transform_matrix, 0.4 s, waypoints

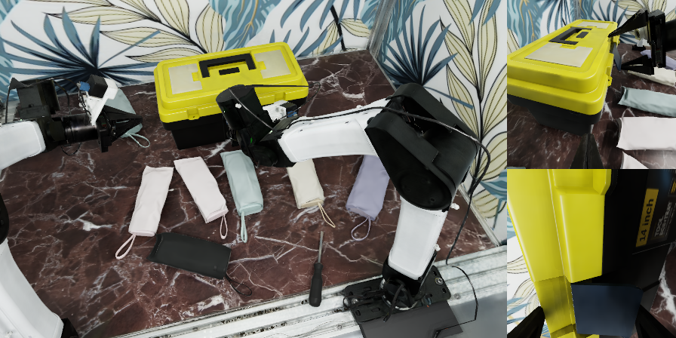R 443 -79 148, 91 1 -42, -42 -1 -91, 82. L 449 146 157, 26 -92 -30, -96 -28 2, 0. Camera -104 8 722, 54 -12 -83, -23 -97 0
right matrix: 0.012 -0.425 0.905 0.443 -1.000 -0.009 0.009 -0.079 0.005 -0.905 -0.425 0.148; gripper: 0.082
left matrix: 0.106 -0.959 0.263 0.449 -0.284 -0.283 -0.916 0.146 0.953 0.022 -0.302 0.157; gripper: 0.000

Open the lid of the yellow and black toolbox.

right matrix: 0.019 -0.504 0.864 0.433 -1.000 -0.021 0.010 -0.081 0.013 -0.864 -0.504 0.151; gripper: 0.094
left matrix: 0.106 -0.959 0.264 0.449 -0.285 -0.284 -0.916 0.146 0.953 0.022 -0.303 0.156
